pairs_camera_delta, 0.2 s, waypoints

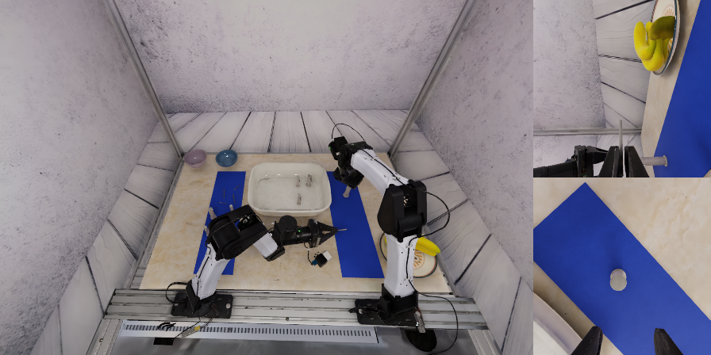R 346 21 931, 38 40 84, 70 47 -54, 37. L 238 191 801, 99 -11 6, 3 66 75, 4. Camera 862, -4 -65 -76

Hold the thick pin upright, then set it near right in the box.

R: position x=+17 y=-2 z=+22 rotation rx=+2.7 ry=+10.1 rz=+7.3 grip=+1 | L: position x=+0 y=+0 z=+0 grip=-4
